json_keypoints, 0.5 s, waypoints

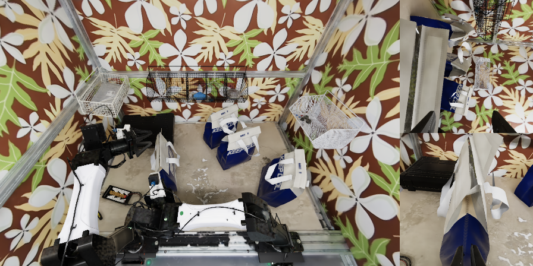R 183 187 219, 94 16 -29, 18 -98 3, 9. L 311 233 345, 56 -78 -27, 17 -20 96, 57. Camera -97 26 839, 66 0 -75, -1 -100 -1
{"right": {"points": [70.1, 167.2, 254.7, 180.5, 201.2, 219.0, 185.8, 172.1, 219.8]}, "left": {"points": [243.6, 326.8, 376.8, 318.0, 225.1, 382.0, 304.7, 240.8, 307.7]}}

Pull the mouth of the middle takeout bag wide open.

{"right": {"points": [111.5, 173.7, 243.5, 222.9, 208.9, 212.6, 228.4, 180.4, 213.3]}, "left": {"points": [243.5, 327.0, 376.6, 317.8, 225.4, 381.3, 304.5, 240.8, 307.9]}}
